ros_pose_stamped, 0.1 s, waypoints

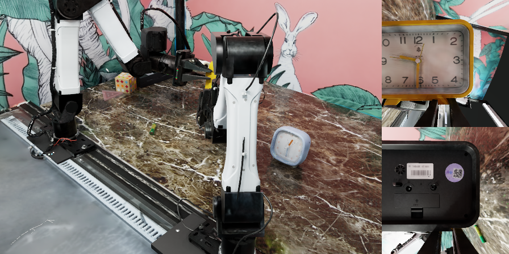R 306 50 108, 54 83 -15, -22 -3 -98, 16. L 323 60 177, 23 -97 -3, 22 2 98, 16. Camera -406 -567 579, 62 59 -51, 69 -73 0
right_pose: {position: {x: 0.3058, y: 0.0504, z: 0.1083}, orientation: {x: -0.706, y: 0.278, z: -0.135, w: 0.638}}
right_gripper: {position: 0.0157}
left_pose: {position: {x: 0.3231, y: 0.0600, z: 0.1772}, orientation: {x: 0.698, y: 0.161, z: 0.004, w: 0.697}}
left_gripper: {position: 0.0158}

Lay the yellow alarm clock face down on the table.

right_pose: {position: {x: 0.3058, y: 0.0507, z: 0.1103}, orientation: {x: -0.705, y: 0.276, z: -0.135, w: 0.640}}
right_gripper: {position: 0.0079}
left_pose: {position: {x: 0.3231, y: 0.0600, z: 0.1772}, orientation: {x: 0.699, y: 0.159, z: 0.004, w: 0.697}}
left_gripper: {position: 0.0439}
